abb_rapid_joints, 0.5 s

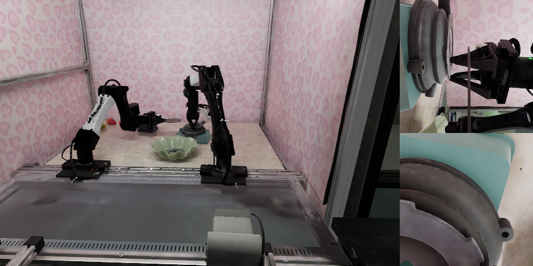R joints 25 120 102 -69 2 113, 376 -133 96, 4 0 -100, -100 -3 -4, 30. L joints -13 138 67 80 79 -100, 410 39 111, -3 -100 2, 3 2 100, 2. Camera -998 -292 536, 94 8 -33, 9 -100 0
T_ROB_R: MoveAbsJ [25.2,119.7,101.7,-69.4,1.5,112.9], vmax, fine, tool0;
T_ROB_R: g_MoveTo 30.2;
T_ROB_L: MoveAbsJ [-13.4,137.7,67.0,80.1,78.9,-100.2], vmax, fine, tool0;
T_ROB_L: g_MoveTo 1.9;

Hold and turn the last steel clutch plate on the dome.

T_ROB_R: MoveAbsJ [25.3,119.6,100.2,-68.6,1.4,113.0], vmax, fine, tool0;
T_ROB_R: g_MoveTo 9.0;
T_ROB_L: g_MoveTo 0.0;
